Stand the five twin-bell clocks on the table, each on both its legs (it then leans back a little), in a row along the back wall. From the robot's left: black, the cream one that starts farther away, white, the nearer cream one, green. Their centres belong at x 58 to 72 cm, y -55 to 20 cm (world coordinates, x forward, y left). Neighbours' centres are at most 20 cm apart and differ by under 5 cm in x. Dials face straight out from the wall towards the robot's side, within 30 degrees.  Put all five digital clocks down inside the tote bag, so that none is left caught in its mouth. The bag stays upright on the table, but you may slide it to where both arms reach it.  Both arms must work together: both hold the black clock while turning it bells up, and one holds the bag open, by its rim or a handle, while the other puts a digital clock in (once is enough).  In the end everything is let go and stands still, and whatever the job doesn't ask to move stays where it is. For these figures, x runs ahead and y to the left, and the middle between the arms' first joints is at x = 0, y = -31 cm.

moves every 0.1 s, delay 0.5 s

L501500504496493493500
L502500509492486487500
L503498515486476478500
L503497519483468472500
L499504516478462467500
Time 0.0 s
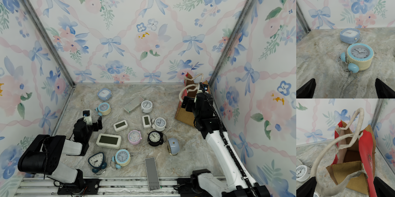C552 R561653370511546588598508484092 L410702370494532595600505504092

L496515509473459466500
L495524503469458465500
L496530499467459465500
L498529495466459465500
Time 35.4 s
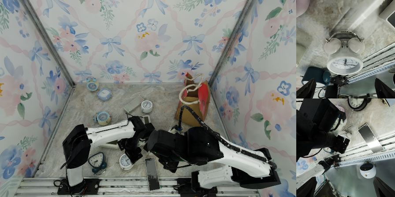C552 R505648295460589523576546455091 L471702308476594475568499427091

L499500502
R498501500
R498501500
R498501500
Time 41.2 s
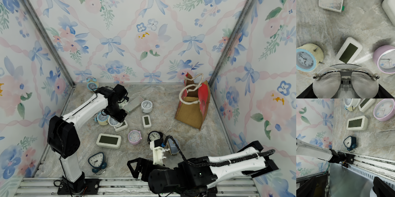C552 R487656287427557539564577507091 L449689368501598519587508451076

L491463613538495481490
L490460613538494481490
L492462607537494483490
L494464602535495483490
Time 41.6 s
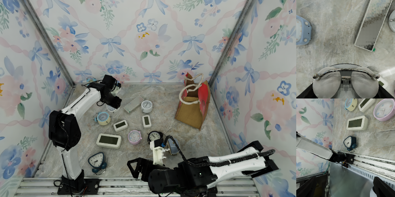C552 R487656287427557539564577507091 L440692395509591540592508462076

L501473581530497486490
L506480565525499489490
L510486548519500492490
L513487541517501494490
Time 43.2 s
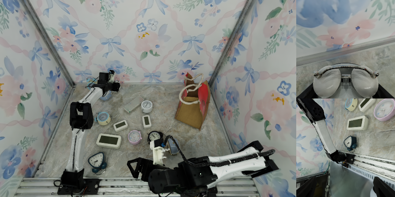C552 R487656287427557539563577507091 L432707449518562577597500476076

L506506504502501498490
L505506503
L505506503
L505506503
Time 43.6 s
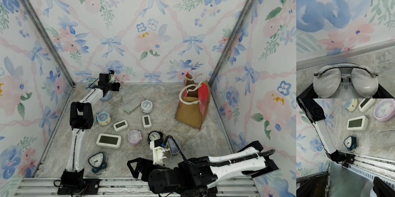C552 R487656287427557539564577507091 L432707450519558580597501476076

L505506503
L503506502
L502506500
L501505499
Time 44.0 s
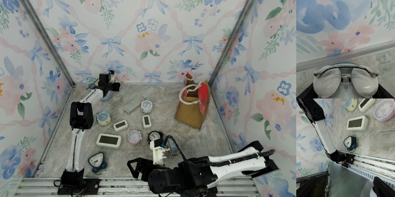C552 R487656287427557539564577507091 L432707450519557580597501476076

L501506498
L500505498
L500499497
L500493498
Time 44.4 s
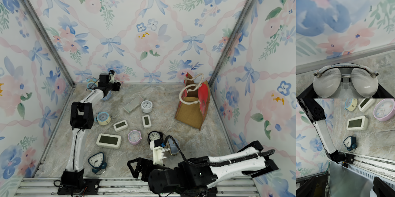C552 R487656287427557539564577507091 L433707452520554582597500476076

L500489497
L500486497
L500486498
L500486499
L500486499
L500486500
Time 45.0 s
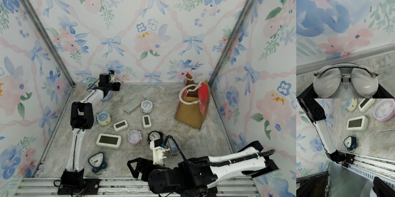C552 R487656287427557539564577506091 L433707452520555581597500476076

L500486500501500500516
L500486500501500500516
L500485501502500500513
L500480505505500500500
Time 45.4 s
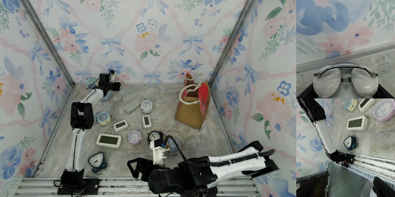C552 R487656287427557539564577506091 L433707451520557580597499476076

L500478507506500499500
L500478507506500499500
L501481506506500500500
L501485504504500500500
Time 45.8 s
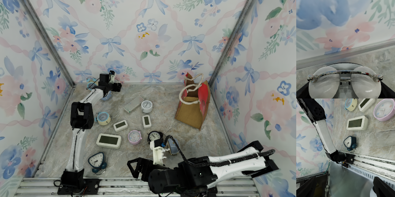C552 R487656287427557539564577506091 L433710449520560577597499476091

L499478497504500500500
L496470491503500500500
L495463485
L495457483503500500500
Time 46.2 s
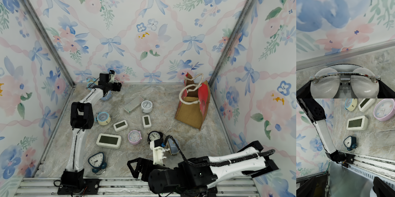C552 R487656287427557539564577506091 L433707450520559578597499476091

L494454477
L492457470
L495462460499502502500
L499465453497504503500
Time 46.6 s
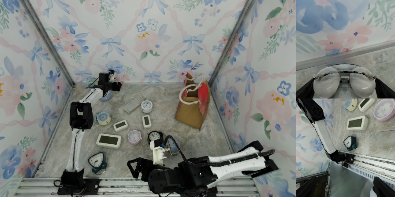C552 R487656287427557539564577506091 L433704448520558579597499476091

L516481442493510508500
L534498433488515513500
L549516426483519517500
L560528421480523520500
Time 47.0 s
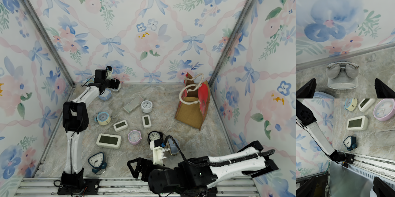C552 R487656287427557539564577506091 L432689441521556580597499475091

L557533419479523522500
L549534418479522523500
L543532418480521524500
L542530417480520524500
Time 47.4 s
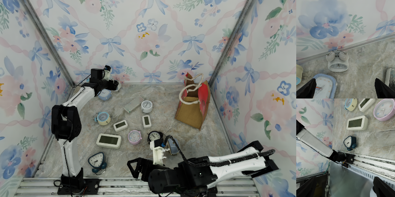C552 R487656287427557539564577506091 L439680424525561575594505465091

L541529416480521525500
L540528416480521525500
L539523419481520525500
L538525422481520525500
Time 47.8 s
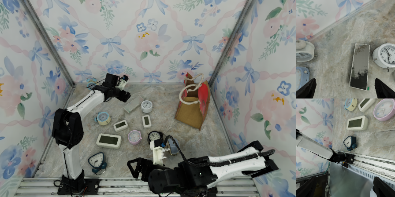C552 R487656287427557539564577506091 L463687402530577556580512441091

L536534421479520527500
L533542418477520529500
L528540422478519529500
L523534425480518529500
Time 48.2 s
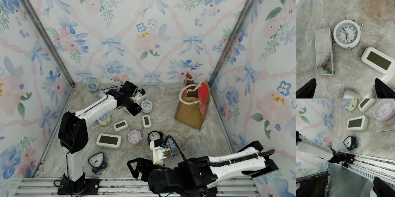C552 R487656287427557539564577506091 L482690378527589537560514421091

L509527440483513525500
L497523453486509523500
L482519470489504519500
L476516483492501516500
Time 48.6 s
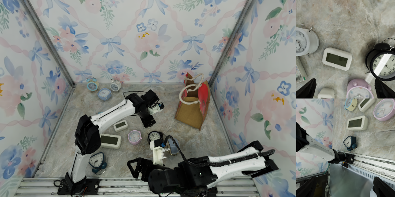C552 R487656287427557539564577506091 L503695356517597518537510408091

L475515489493500513500
L479514492494500511500
L482513493495500510500
L482513494495500510500
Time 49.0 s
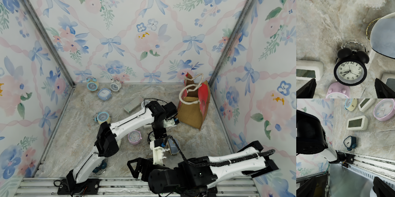C552 R487656287427557539564577506091 L514699342507600507522506403091

L484513495496500509500
L489511497497500507500
L493506498498500504500
L497503499
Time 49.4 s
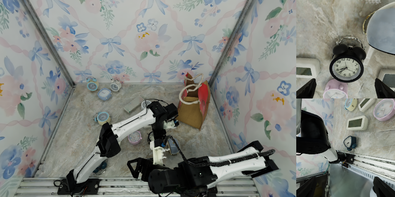C552 R487656287427557539564577506091 L512699341503600505522504403091

hold
hold
L501499501
L502499502
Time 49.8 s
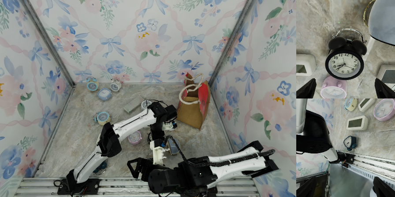C552 R487656287427557539564577506091 L508702339496600501522502403091

L502499501
L502499501
hold
hold
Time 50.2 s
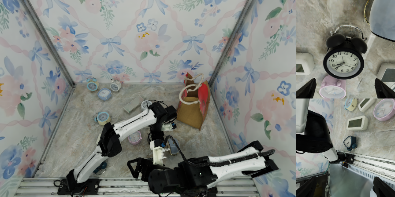C552 R487656287427557539564577506091 L508702339495600500522501402091

L501504502
L500509502
L500514503
L499517503501501500500
L502508504502501498500
L503500504502501497500
L504498504501500497500
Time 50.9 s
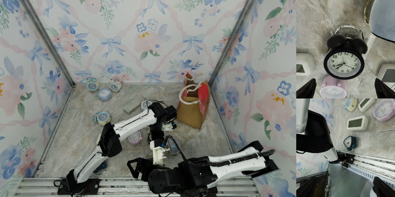C552 R487656287427557539564577506091 L508703340495600501522502402091

L503501503500500499500
L503506502499500501500
L503510501498500502500
L499518498497500504500
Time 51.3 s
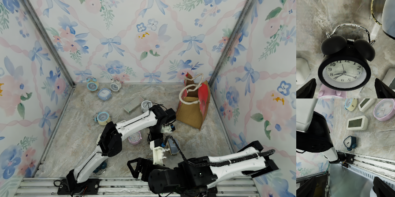C552 R487656287427557539564577506091 L507709340493600499521501402091

L496520496497500505500
L496518496498500503500
L496518496
L497514497
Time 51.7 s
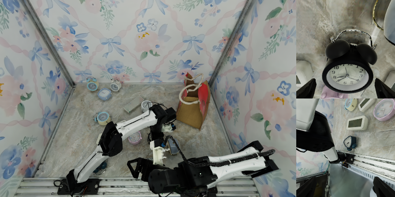C552 R487656287427557539564577506091 L509710342494600500521502402091

L501505499
L504496501
L503496501
L501496500
